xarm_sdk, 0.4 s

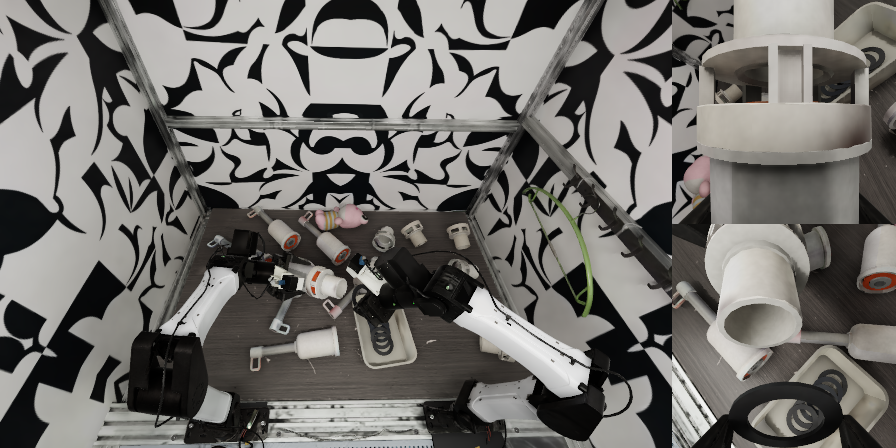R 218 -42 256, 34 43 -84, 77 -64 -2, 64. L 311 118 203, 12 -88 -45, -77 20 -60, 71. Camera -91 66 900, 65 -5 -76, -3 -100 4
right.set_servo_cartesian([218.1, -41.8, 256.0, -178.4, -33.2, 49.4])
right.set_gripper_position(619)
left.set_servo_cartesian([311.1, 117.8, 203.0, -126.7, -41.2, -145.8])
left.set_gripper_position(689)

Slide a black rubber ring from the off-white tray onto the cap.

right.set_servo_cartesian([230.1, -7.9, 270.2, -179.3, -39.8, 56.0])
right.set_gripper_position(557)
left.set_servo_cartesian([311.1, 117.8, 203.1, -126.6, -41.3, -146.0])
left.set_gripper_position(556)
